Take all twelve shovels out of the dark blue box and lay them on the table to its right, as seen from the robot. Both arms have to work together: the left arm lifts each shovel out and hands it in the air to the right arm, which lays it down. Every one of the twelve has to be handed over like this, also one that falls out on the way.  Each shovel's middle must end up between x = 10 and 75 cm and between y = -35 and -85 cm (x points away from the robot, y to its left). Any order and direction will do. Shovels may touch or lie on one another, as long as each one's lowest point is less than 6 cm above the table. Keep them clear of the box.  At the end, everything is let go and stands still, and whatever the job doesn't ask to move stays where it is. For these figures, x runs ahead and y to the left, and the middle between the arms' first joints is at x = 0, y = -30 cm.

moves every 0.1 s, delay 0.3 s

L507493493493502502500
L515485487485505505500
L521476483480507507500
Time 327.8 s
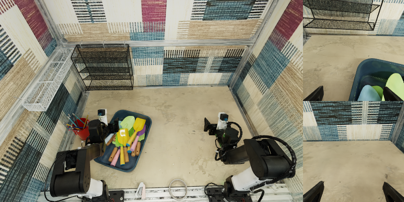C549 R593692378496518598600504503094 L440693380509538592600493493094

L521472481478508509500
L520490474472507509494
L519507467467506510494
L519514464466506510489
L518512464468507510492
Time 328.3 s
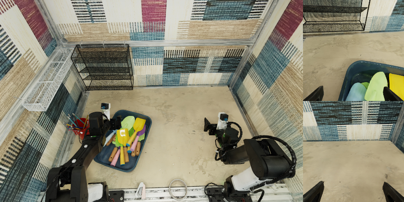C549 R593692378496518598600504503094 L447682378514550586599497486093

L516510466469507510488
L516511466469507511492
L516510466470507511488
L516507465470507511492
L515505465471506511488
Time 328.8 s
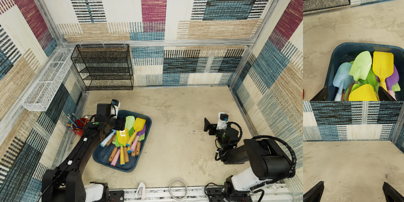C549 R593692378496518598600504503094 L457682369515577562597500476076

L514503465471506511491
L512503466473505510488
L509502468475504509492
L506502471478503508495
L501500477484501507500
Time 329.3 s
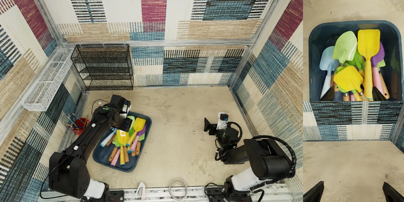C549 R593692378496518598600504503094 L466683360511594532593502464057

L500499480487501506492
L500498482489501505492
L502497484489501505495
L503498486489501505500
L503498486489501505500
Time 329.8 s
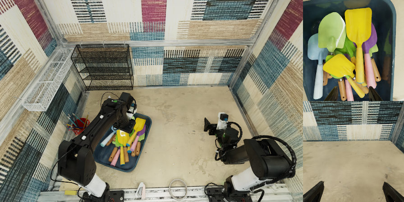C549 R593692378496518598600504503094 L470684354505599512591500459046

L503498485489501505500
L500497486491501504500
L498497489493500503500
L496497491495499502500
L497497493496499502500
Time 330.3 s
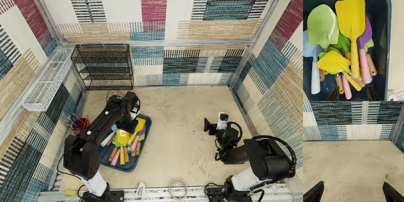C549 R593692378496518598600504503094 L472684351502600503590499456044

L498498494497499502500
L498498494497499502500
L498498495
L498499496
L499499498
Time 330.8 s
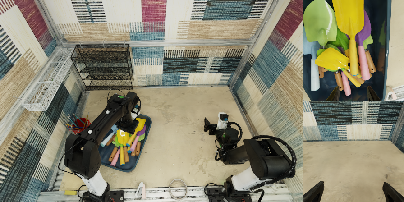C549 R593692378496518598600504503094 L472684350501600500590499456044

hold
hold
hold
hold
hold
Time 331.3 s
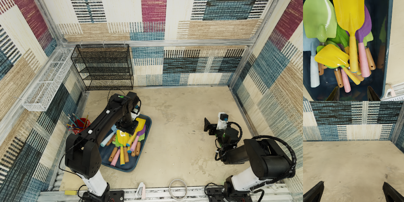C549 R593692378496518598600504503094 L472683349499600498590499457044

L499507506497499493500
L498513511495499486500
L499518515492498481493
L500520517492498477493
L504520516492500475493
L507519516493500473500
L507517517493500472494
L508516518494500472500
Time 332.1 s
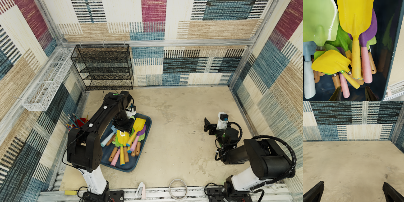C549 R593692378496518598600504503094 L469689353513599489591484463037

L510515517495500473495
L512515514496500475500
L512509509498500480500
L513506505501500485500
L513504503502500489500
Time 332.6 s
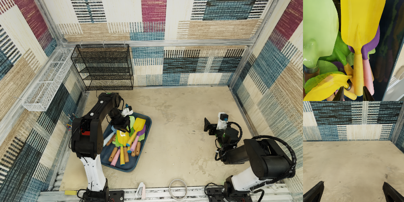C549 R593692378496518598600504503094 L468698358539589478585456471030

L513506500502500492500
L512509497500500493500
L511509496500500494500
L511509496500500494500
L512509496499500494500
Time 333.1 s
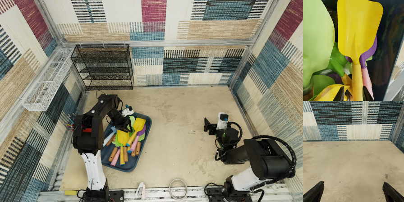C549 R593692378496518598600504503094 L470701361548585477580447471029

L511509495499500494500
L510507496499499495500
L508506496498499495500
L507504496498499495500
L506503496498499495500
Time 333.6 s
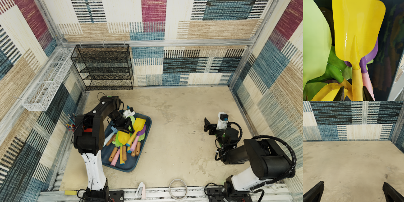C549 R593692378496518598600504503094 L472704360549584478579446470029

L506503496498499496500
L505503495498499496500
L504503496498500496500
L503502497
L502500499
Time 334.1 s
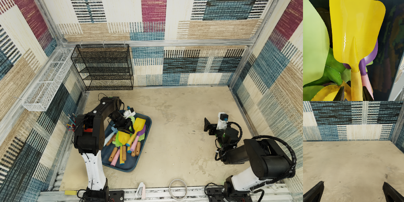C549 R593692378496518598600504503094 L473705360551583478578445471029

L500500499
hold
hold
hold
hold
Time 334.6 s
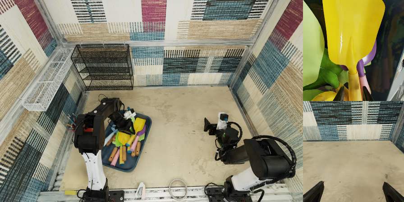C549 R593692378496518598600504503094 L474705359553581477577442472029

L501503499
L503505498
L503505498
L504506499
L505506500
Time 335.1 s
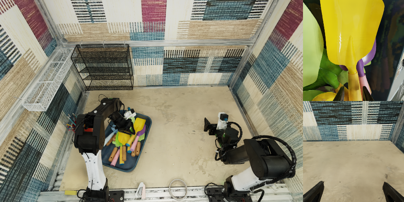C549 R593692378496518598600504503094 L474706359553581477576442472029

L505507500
L505507500
L504505501
L503503502
L501501503
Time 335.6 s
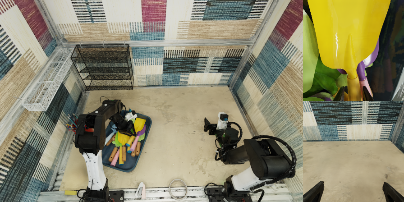C549 R593692378496518598600504503094 L476708358553581476576442471029

L501501502
L501501502
hold
hold
hold
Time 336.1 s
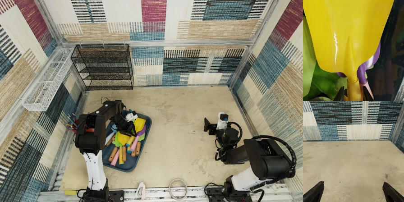C549 R593692378496518598600504503094 L476709358553581477576442471029

hold
hold
R488496497496495506500 L499500500500500501471
R476493495491491511500 L499500500500500501471
R467488492488487516500 L498501501501500501481
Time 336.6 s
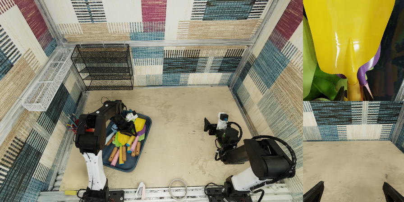C549 R593692378496518598600504503094 L477709358553581477576442472029

R460490491485485518500 L498500500501500501482
R458502488480483519494 L498497498501500501482
R457511486476483520494 L497493495
R457510484476483520495 L496484492
R457505483477483520500 L496475489
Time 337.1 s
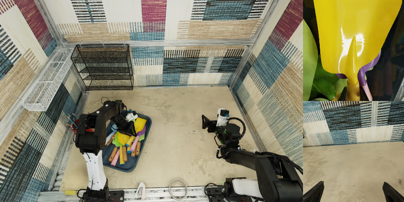C549 R585683377483520596598517513093 L477709358554581477576442472019

R457500483479483520500 L496460489
R457496484480483520500 L497448491
R456494483481482521500 L498440495
R456492483481482521500 L499437497
R456492483481482521495 L501439496501500498490
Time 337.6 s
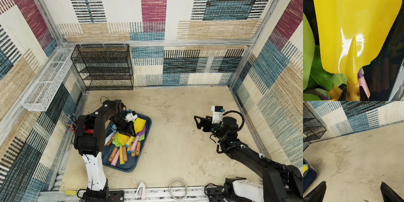C549 R570683374459535584587543525087 L476705356552582476577442473019

R456492483481482520495 L503442493500499497490
R457492483481482520495 L510450497499497492490
R458490483481482520500 L518457501500495488490
R458489484482482520500 L528464507500492481490
R457487484482482520500 L535470513501490477490
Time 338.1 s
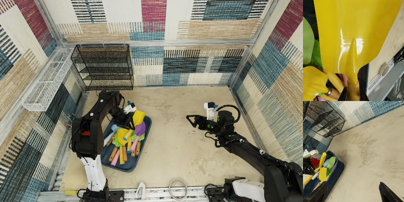C549 R555678370434536566568567530082 L476688358553582478577443472019

R457485484483482521500 L541472520503489473490
R458482485484483521500 L544474524504489472490
R459481488485483521495 L544476526504488471490
R459481491486483521495 L544475527504488470490
R459484495487483522500 L543473529505488469490
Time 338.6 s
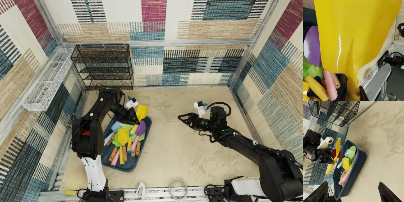C549 R540676366416531544544587524080 L485681362568571483568430479019

R458487498487483522500 L543468530507488469490
R458488500492487516500 L543462532509489468490
R459486501497491511500 L542456533511489468490
R461483501502495507500 L530454527512493475490
R465486503503498505500 L518455520513496481490
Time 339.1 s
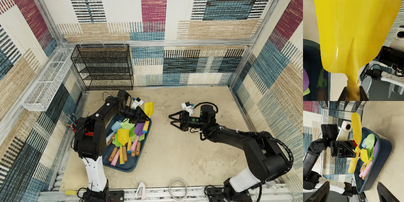C549 R525676365404516522519598509076 L500683369587550494549413494019

R471495506502501502500 L509455514513499487490
R482499506 L505461507512501490490
R485500506 L503466503511502493490
R487500506 L502469500510502494490
R485500505 L501470499510503495490
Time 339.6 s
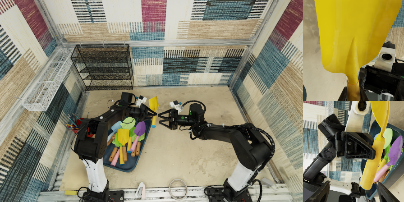C549 R511672364402510515511599509076 L508680377594533505533406497019

R486501504 L501474499509502495490
R487501503 L501483500507502497490
R488500503 L501492501504501498490
R487500503
R488500503 L500502501
